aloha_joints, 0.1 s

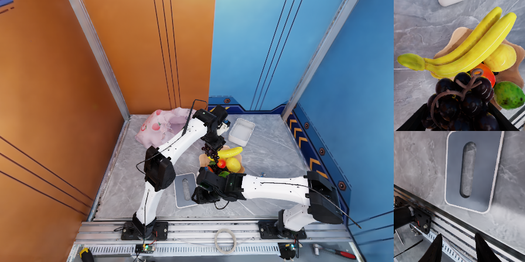R joints 71 90 60 -29 -3 61, 114 69 115, 11 51 -85, 24 -84 -48, 41. L joints -42 121 124 -76 2 6, 345 -11 201, 20 -21 -96, -74 -67 -1, 71. Camera -142 78 876, 65 -1 -76, -1 -100 0
[-0.730, 2.104, 2.164, -1.329, 0.042, 0.101, 0.74, 1.242, 1.575, 1.055, -0.505, -0.057, 1.063, 0.43]

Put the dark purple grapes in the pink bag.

[-0.731, 2.117, 2.171, -1.328, 0.049, 0.103, 0.70, 1.242, 1.575, 1.055, -0.505, -0.057, 1.063, 0.44]
